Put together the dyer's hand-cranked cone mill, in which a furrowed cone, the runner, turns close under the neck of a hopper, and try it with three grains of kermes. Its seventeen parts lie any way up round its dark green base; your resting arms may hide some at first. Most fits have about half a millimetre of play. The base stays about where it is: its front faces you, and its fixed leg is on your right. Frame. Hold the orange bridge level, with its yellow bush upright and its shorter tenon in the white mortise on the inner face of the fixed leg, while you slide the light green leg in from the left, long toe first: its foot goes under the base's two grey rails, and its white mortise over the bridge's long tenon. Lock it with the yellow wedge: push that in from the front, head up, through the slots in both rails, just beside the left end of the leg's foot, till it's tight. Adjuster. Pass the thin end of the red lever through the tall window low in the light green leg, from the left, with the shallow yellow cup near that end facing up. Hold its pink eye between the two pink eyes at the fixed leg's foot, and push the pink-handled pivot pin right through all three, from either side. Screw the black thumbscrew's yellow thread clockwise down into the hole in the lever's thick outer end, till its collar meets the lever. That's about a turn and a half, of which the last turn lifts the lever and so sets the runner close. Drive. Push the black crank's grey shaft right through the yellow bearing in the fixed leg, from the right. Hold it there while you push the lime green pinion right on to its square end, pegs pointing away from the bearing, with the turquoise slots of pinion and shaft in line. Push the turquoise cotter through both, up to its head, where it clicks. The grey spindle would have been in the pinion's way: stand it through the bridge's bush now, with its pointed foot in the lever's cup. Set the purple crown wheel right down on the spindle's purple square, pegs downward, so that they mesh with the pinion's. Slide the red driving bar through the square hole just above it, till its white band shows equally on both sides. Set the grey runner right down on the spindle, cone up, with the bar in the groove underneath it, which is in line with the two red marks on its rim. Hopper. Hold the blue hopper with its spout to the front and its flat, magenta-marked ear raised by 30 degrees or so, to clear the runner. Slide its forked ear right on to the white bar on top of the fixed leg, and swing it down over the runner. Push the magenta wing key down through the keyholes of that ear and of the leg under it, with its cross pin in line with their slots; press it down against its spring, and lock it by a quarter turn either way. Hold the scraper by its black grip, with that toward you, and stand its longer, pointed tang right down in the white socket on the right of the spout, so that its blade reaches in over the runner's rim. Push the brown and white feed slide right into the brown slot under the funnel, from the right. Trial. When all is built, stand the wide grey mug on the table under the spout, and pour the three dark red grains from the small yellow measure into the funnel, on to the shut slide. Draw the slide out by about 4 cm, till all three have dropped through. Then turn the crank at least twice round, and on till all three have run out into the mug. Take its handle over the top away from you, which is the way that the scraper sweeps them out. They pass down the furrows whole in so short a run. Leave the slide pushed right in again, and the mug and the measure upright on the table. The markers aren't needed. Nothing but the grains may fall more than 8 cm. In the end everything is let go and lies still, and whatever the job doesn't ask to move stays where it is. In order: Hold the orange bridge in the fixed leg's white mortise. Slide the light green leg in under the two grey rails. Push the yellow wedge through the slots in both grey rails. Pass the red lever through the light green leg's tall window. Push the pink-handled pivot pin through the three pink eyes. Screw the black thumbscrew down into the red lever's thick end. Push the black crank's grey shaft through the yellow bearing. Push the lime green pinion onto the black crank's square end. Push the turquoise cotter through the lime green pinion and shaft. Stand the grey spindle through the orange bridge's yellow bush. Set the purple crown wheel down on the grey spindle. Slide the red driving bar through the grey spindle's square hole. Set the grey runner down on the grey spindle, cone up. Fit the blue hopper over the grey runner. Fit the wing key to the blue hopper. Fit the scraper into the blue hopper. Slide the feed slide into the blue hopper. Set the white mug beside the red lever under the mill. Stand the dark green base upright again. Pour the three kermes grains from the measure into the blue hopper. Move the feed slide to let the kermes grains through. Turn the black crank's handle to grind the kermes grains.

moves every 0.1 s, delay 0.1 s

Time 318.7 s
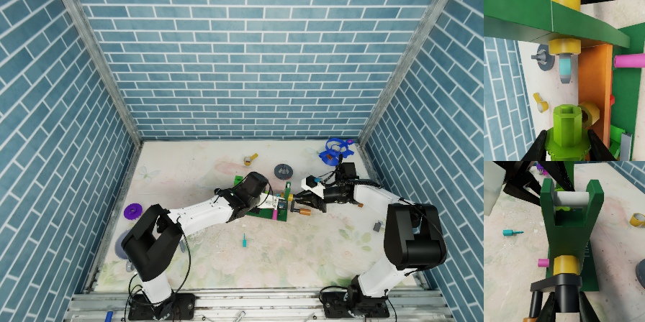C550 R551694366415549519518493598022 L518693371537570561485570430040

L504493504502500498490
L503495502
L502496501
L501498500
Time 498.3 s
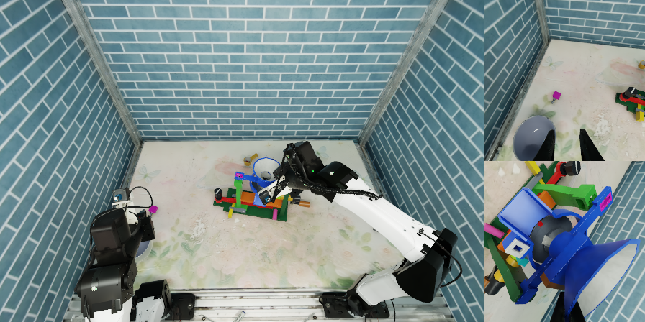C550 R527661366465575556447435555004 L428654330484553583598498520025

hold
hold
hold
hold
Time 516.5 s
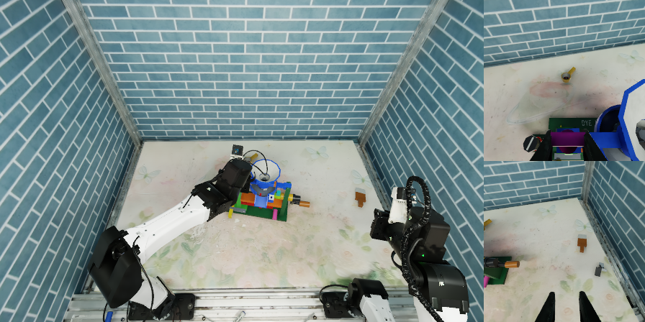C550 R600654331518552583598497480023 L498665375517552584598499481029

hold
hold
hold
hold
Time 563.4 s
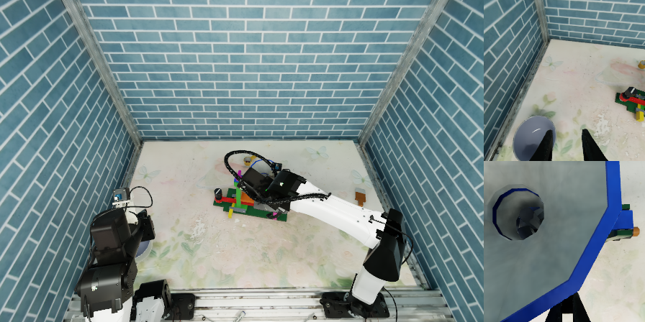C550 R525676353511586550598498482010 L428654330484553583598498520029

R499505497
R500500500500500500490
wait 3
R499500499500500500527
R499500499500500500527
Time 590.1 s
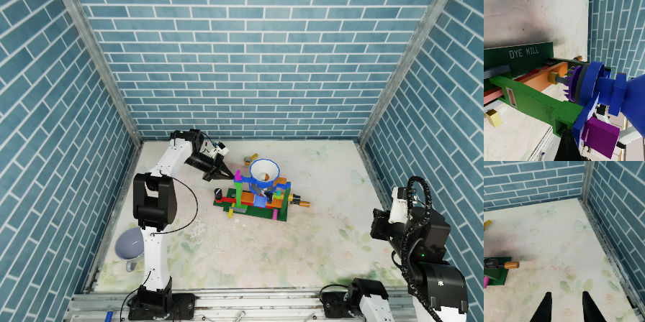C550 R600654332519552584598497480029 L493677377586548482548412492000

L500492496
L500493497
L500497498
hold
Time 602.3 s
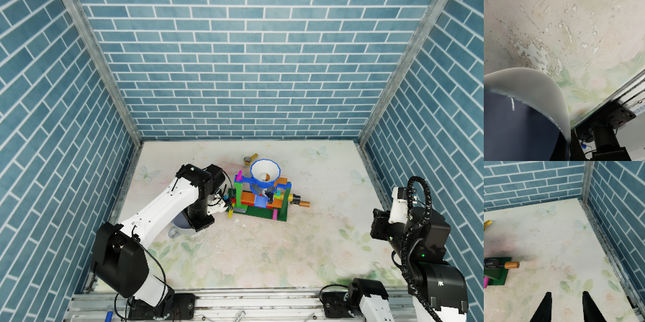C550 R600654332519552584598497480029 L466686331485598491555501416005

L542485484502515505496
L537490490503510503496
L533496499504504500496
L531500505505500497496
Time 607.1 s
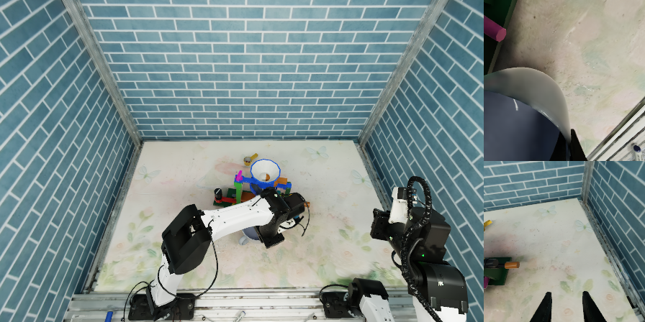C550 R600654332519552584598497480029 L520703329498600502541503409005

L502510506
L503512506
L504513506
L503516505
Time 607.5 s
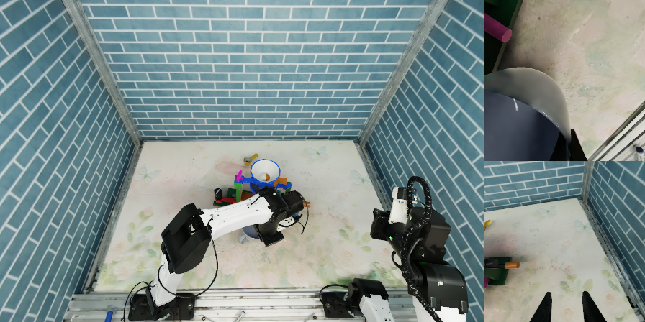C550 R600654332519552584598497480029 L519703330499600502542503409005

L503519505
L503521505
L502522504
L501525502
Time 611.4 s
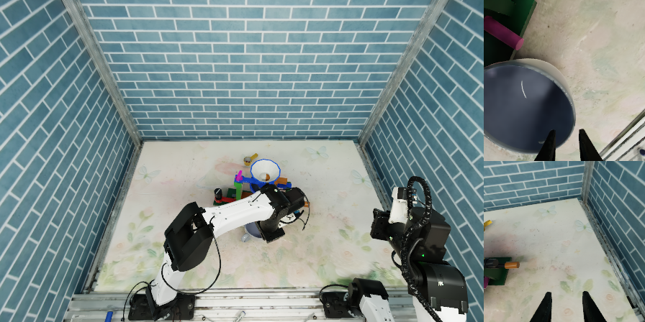C550 R600654332519552584598497480029 L520701333498600504541505409024

L492454502502502489500
L492448505503503486500
L494447508506505482540
L497451509507507481540
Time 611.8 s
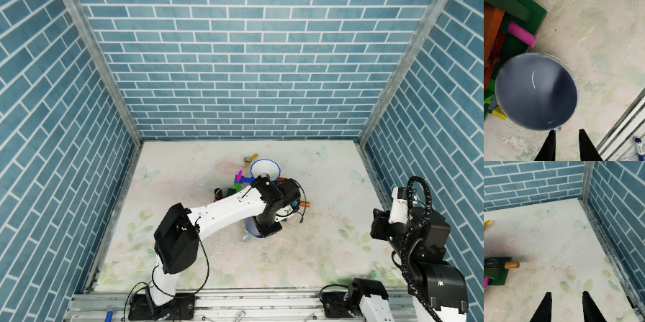C550 R600654332519552584598497480029 L518691334506600506541503409033

L501455510509510480521
L506456514510511479500
L508456515512512478500
L508454516514512478500
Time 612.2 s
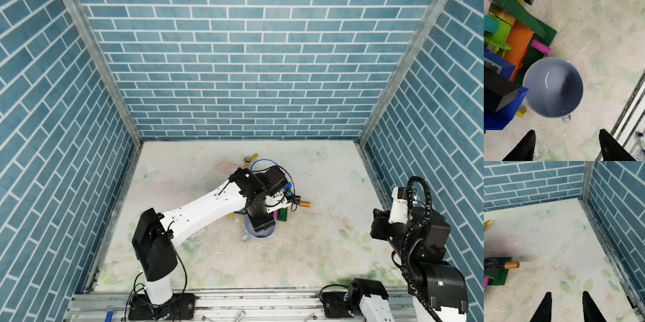C550 R600654332519552584598497480029 L516680337521597511535503407063

L507454514515512479500
L508453513515511480500
L508455513515510481500
L507456512515509482500
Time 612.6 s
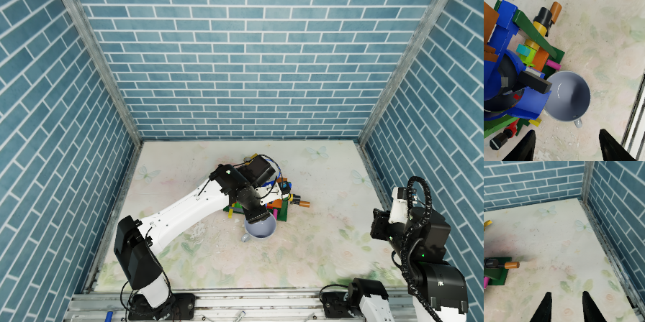C550 R600654332519552584598497480029 L515671342537591518528508404063

L507458514515508483500
L507458516514507484500
L507459519513505485500
L506461521512502486500
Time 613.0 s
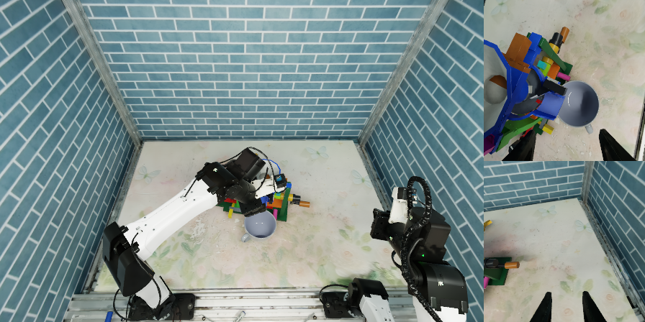C550 R600654332519552584598497480029 L514664346547585524524514404063

L503462524512498487500
L501461526512494488500
L496462530511489489500
L492462533511485491500
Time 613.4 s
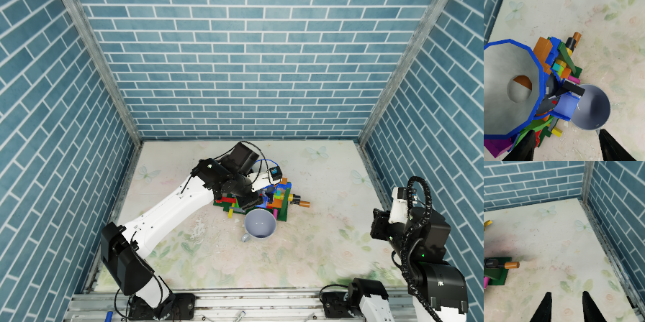C550 R600654332519552584598497480029 L513662351549582529528516405063

L487464538511480491500
L485466540511477492500
L487469542511478491500
L491470543511480491500
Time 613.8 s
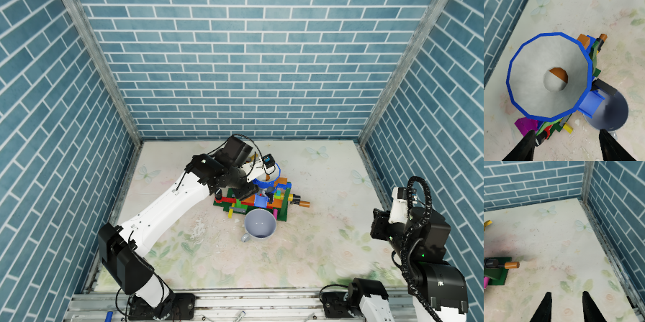C550 R600654332519552584598497480029 L508659358545580539541520411063

L500472544512486490500
L507473544512490489500
L513473541513494489500
L516470540514496488500
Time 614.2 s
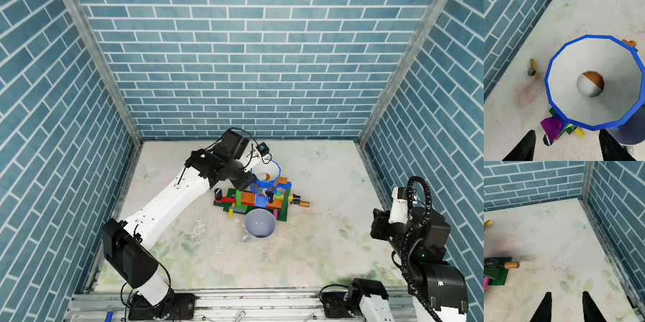C550 R600654332519552584598497480029 L505659369539578548555522419063

L519465542516498486500
L521458545519498484500
L523453549521498483500
L526450552524498482500
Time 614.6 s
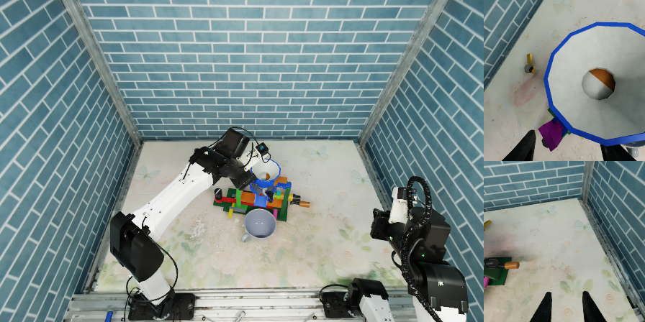C550 R600654332519552584598497480029 L505663371538581545555520419063

L527449556525498481500
L528448557526498481500
L529446558527499480500
L529445557527499480500
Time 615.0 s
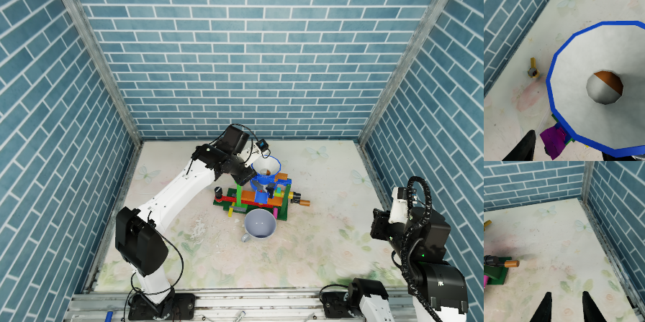C550 R600654332519552584598497480029 L506664377539579547556521419063

L528445556527500480500
L528443554527500480500
L527443553527500480500
L526442552527500481500
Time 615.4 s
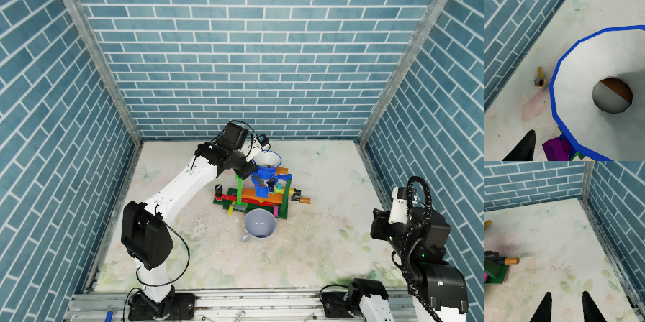C550 R600654332519552584598497480029 L508664384542575551556522420063

L526441552527500481500
L525441552528500481500
L524442550527500481500
L523441549527500480500
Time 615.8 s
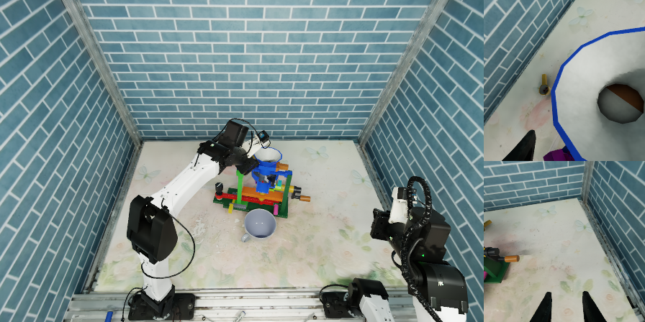C550 R600654332519552584598497480029 L509666390544572553556524421063

L522443547526500480500
L522444545525500481500
L521447542523500481500
L520451540522500482500
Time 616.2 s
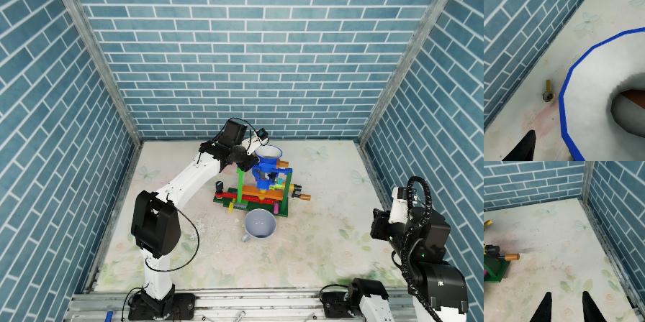C550 R600654332519552584598497480029 L510668396546569555557524422063

L520454538520500482500
L520457536519500482500
L521460536519501482500
L522462537519501481500
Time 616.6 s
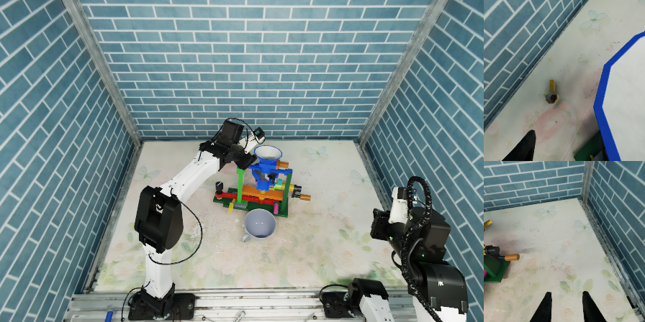C550 R600654332519552584598497480029 L508672402546568556559523423063

L520471538517500481500
L518481539515500482500
L514500541511500482500
L510519542507500483500
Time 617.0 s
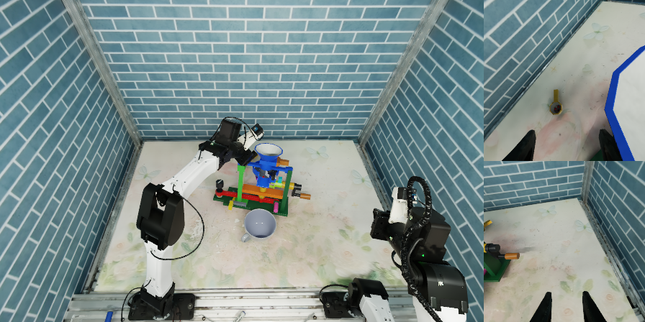C550 R600654332519552584598497480029 L510671408552561560561523424063

L504544541503500485500
L495568540499499487500
L484593535493498491500
L473620529487498495500
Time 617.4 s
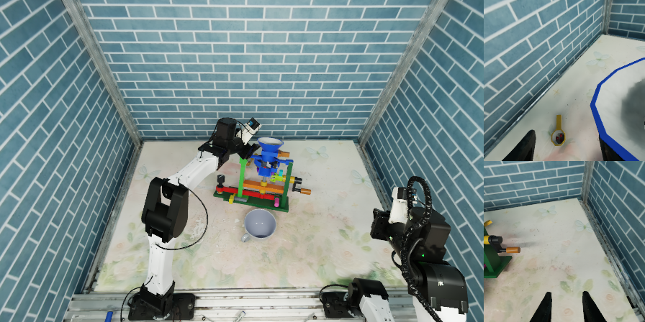C550 R600654332519552584598497480029 L513670418565542563563516424063

L464640518480497500500
L456658509473497505500
L456663498468496510500
L500500500500500500500
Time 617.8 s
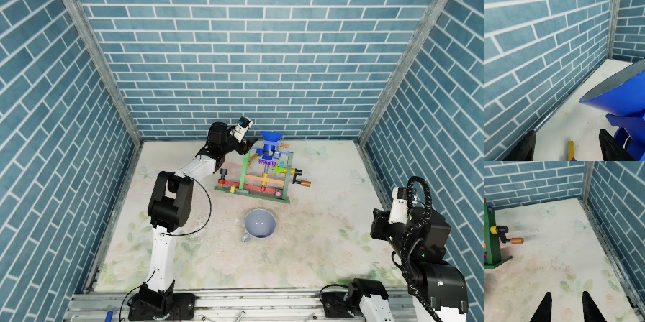C550 R600654332519552584598497480029 L510675428571526566565513425063

L500500500500500500500
L505460504509500497500
L502454506511500496500
L505460499508503496500
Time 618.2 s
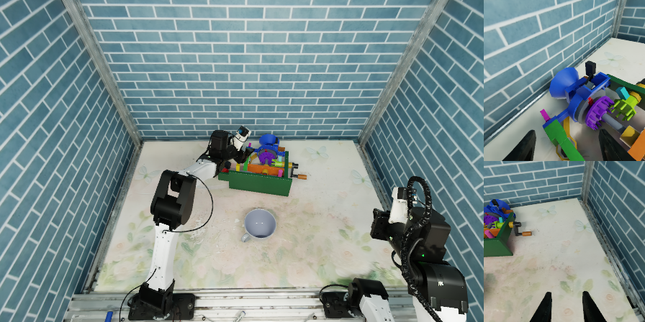C550 R600654332519552584598497480029 L509689428568536564566508426063

L505457500509503496500
L505457500509503496500
L506457500509502496500
L505458501509502496500
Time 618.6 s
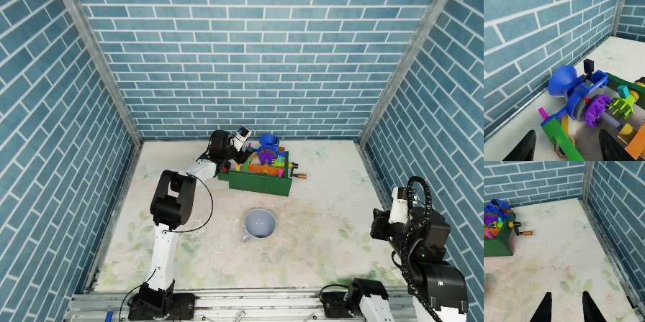C550 R600654332519552584598497480029 L509689427568537563566508425063

L504464502508501496500
L502476503506501497500
L501492502503500499500
L500502501
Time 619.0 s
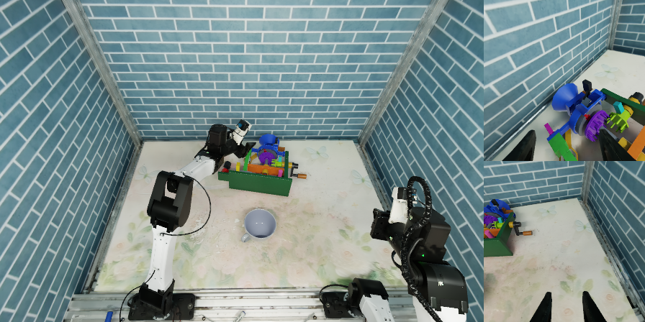C550 R600654332519552584598497480029 L510678427570529565565511425063

L500505501
L499505501
L499505501
L499506501
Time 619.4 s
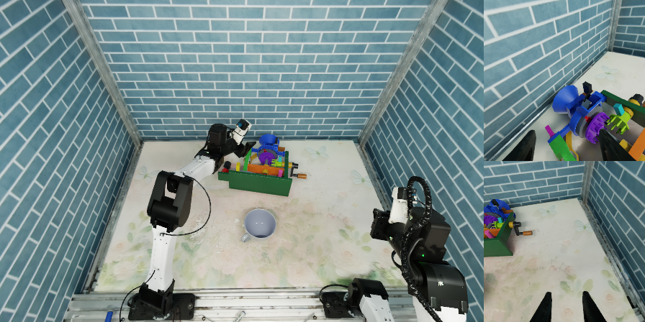C550 R600654332519552584598497480029 L510677428570529565565512425063

L499506501
L499506501
L499506501
L499506500
L499506501
L499506501
L500506500
R499495506500499500500 L497506501
R498490511499498501500 L493506502497500501500
R496483524496498503500 L483507504495500502500
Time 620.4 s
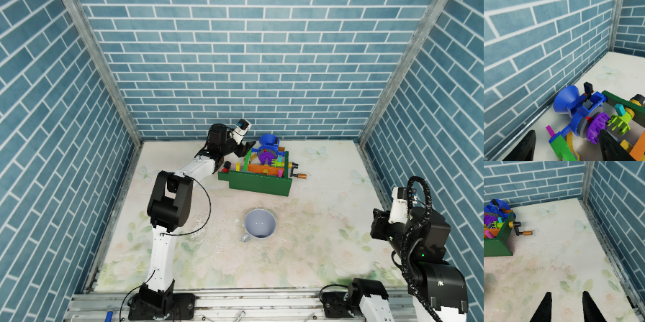C550 R600654332518552583598497480029 L510677428570528565565512425063

R495476535495498504500 L475508505492500503500
R492474547493498505500 L464507508489500504500
R491477553493500506500 L459504509488501504500
R487482558493500505500 L459505507486502505500
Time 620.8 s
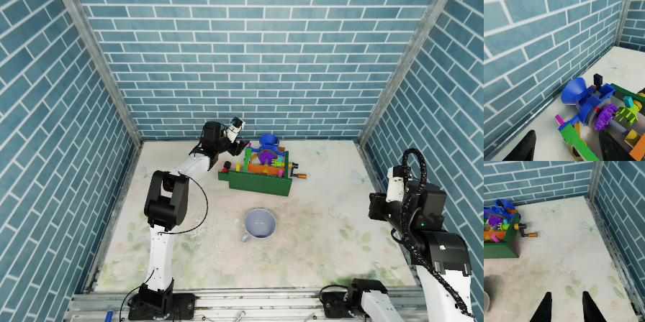C550 R598648344513559579599499484029 L501678431567534566567509427063

R486487559493501505500 L460512503484503505500
R484493559494502504500 L465519500483504505500
R483498559494503504500 L469524496482505505500
R479502556495503503500 L479524494485505504500
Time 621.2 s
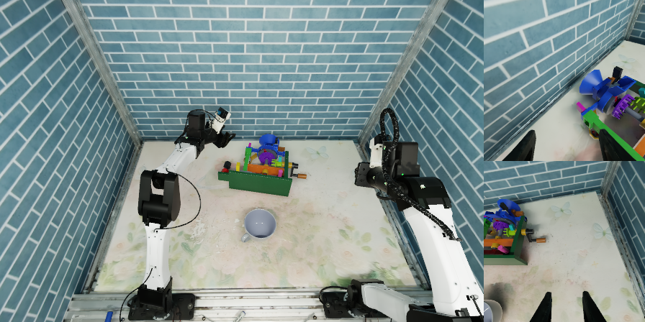C550 R592647365509569572599502486029 L487675436564541565569505428063

R478506556494503503500 L488520492487505503500
R476513554494503502500 L497517490490505501500
R475517552494503501500 L502513491493505500500
R473524548494503501500 L503511492495505500500
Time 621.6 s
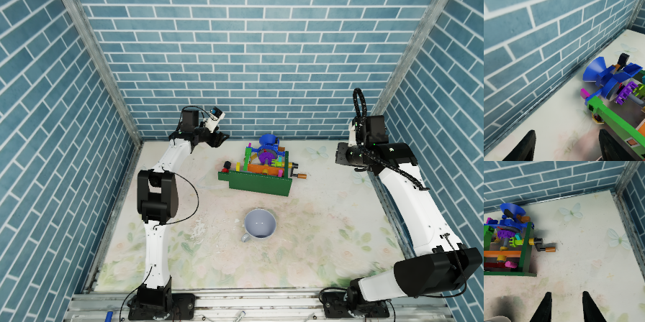C550 R584651384507575566599503486029 L481678435563549560569501427063

R472526546494502500500 L502509494496504500500
R471530543494503500500 L502509495496504500500
R470532541495503500500 L502508495497504500500
R469536537494503499500 L502507497497503500500
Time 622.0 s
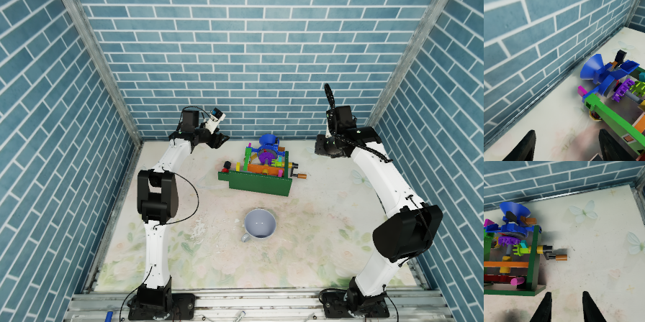C550 R574661399506580560599502487029 L482679434564550558567500426063

R468539535494503499500 L501504498
R468541532495503499500 L500502499
R469545527494502498500
R470546523495502498500
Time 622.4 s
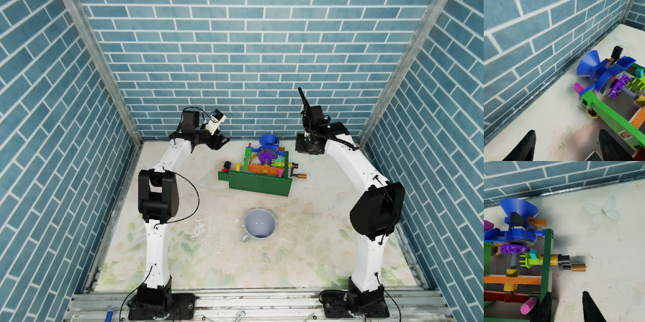C550 R562675411506583555599501487029 L482680434565551556566498425063

R471546523496502498500
R478543520497503498500
R485540520498503498500
R496533518499503498500
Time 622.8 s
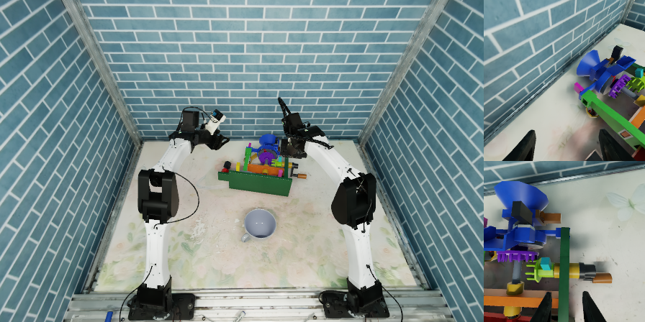C550 R552690418507586551599499488029 L482680434565551555566498425063

R505528518500504498500
R508522515500503499500
R509519515500503499500
R508514511
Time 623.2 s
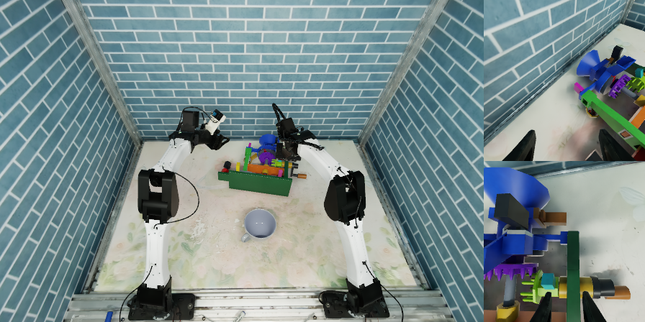C550 R550698422508586550599498487029 L482680434565551555566498425063

R509511509
R509508505
R509506504
R508506502
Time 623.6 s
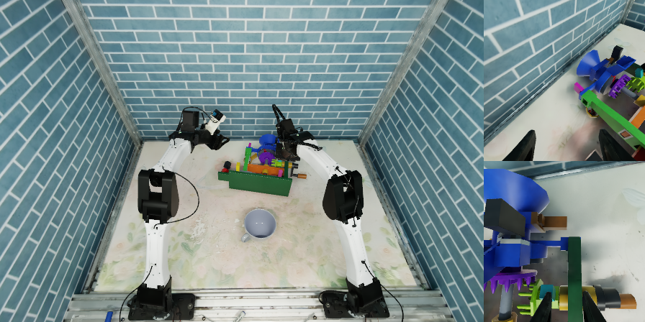C550 R550701424508586550599499486029 L482680434565551555566498425063

R508506502
R508507501
R509507501
R508506501
R506504500
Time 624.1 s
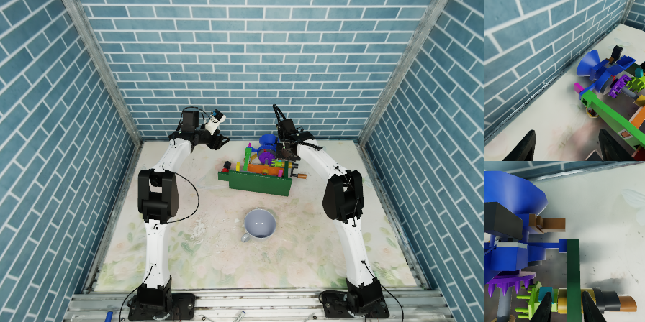C550 R551701424508586551599499486029 L482680434565551555566498425063

R503504499
R501503497
R500500497
R500499498
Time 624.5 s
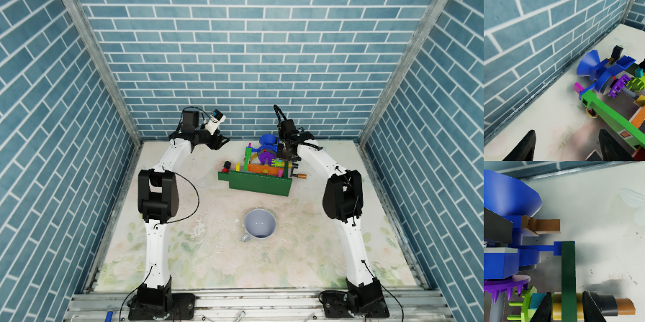C550 R552703425510586550599498485029 L482680434565551555566498425063

R500499498
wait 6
R497495496
R495491492
R497485487499500500500
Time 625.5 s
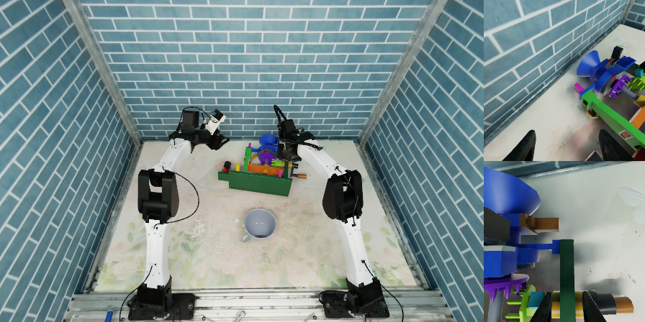C550 R552703425510587549599497485029 L482680434565551556566498425063

R499479483
R500470482500501505500
R500462484502502510500
R499457487503503521522
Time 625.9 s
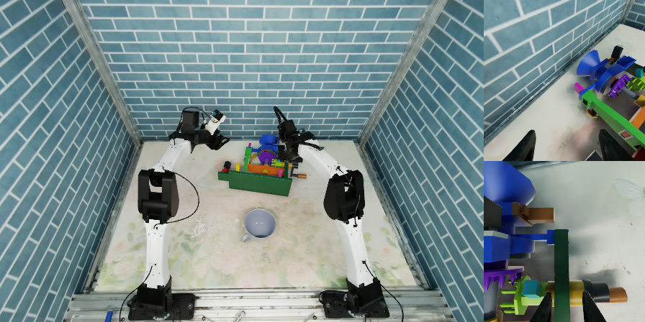C550 R553702421511588546599496484029 L482680434565551556566498425063

R497460489503503530522
R497466492502503538512
R495470498502502543500
R489477507503500547500
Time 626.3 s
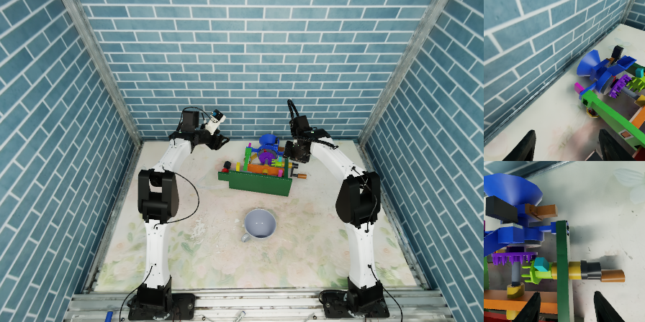C550 R555694417493589546596519479051 L482680434565551556566498425063

R483483514504498548500
R481486521505496549500
R483486525505494550500
R488486525506491550500
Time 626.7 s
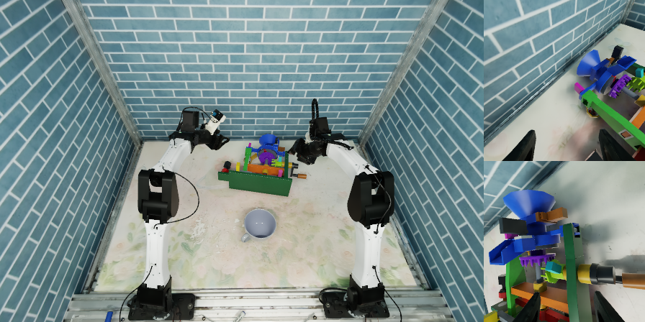C550 R556694420460579547579555474051 L482680434565551556566498425063

R494495521505489549500
R502500510503485548500
R507497502504482546500
R510490495506480542500
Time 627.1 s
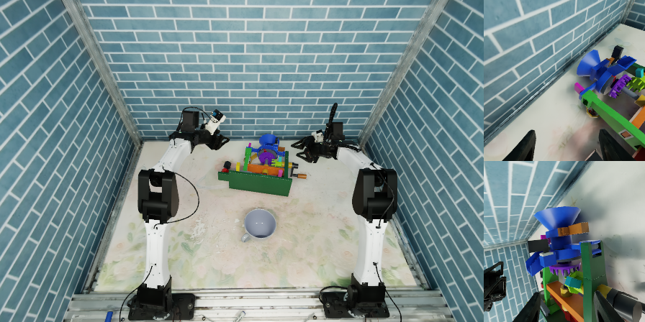C550 R559696428430554547549584477051 L482680434565551556566498425063

R512486489508479537500
R506492487507480528500
R500500487505481520500
R493509488503483514500
